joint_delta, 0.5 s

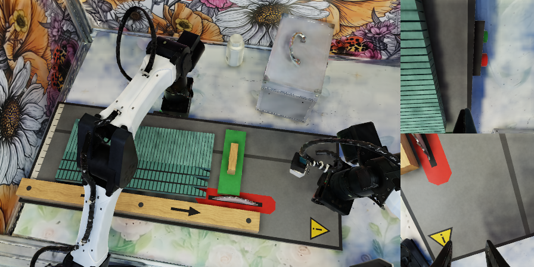R joints 15 67 53 -65 -12 -47, 197 -215 137, 13 25 -96, 89 -45 0, 37. L joints -23 134 126 -80 0 -107, 426 120 106, 5 -2 -100, 99 -12 5, 0. Camera -37 37 896, 45 3 -89, 3 -100 -2

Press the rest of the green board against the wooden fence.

R500500500500500500499 L500526464507512499500
